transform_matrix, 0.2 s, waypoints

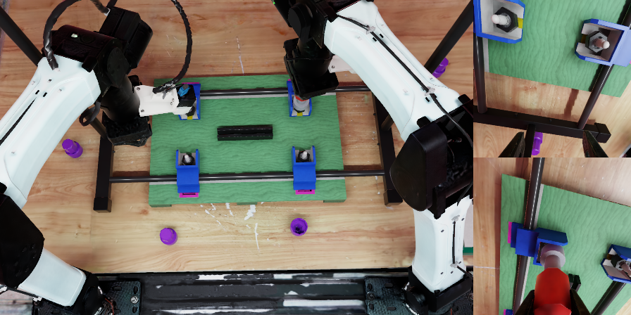R 367 -100 129, 1 3 -100, -97 -24 -1, 30. L 294 201 133, 0 0 -100, -97 -23 0, 49. Camera -7 3 846, 32 3 -95, -1 -100 -3
right matrix: 0.239 -0.971 0.006 0.367 -0.970 -0.239 0.032 -0.100 -0.030 -0.014 -0.999 0.129; gripper: 0.030
left matrix: 0.229 -0.973 0.000 0.294 -0.973 -0.229 0.004 0.201 -0.004 -0.001 -1.000 0.133; gripper: 0.049

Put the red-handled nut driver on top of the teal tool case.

right matrix: 0.266 -0.964 -0.001 0.362 -0.964 -0.266 0.011 -0.103 -0.010 -0.002 -1.000 0.158; gripper: 0.018
left matrix: 0.229 -0.973 0.001 0.294 -0.973 -0.229 0.004 0.201 -0.004 -0.001 -1.000 0.133; gripper: 0.050
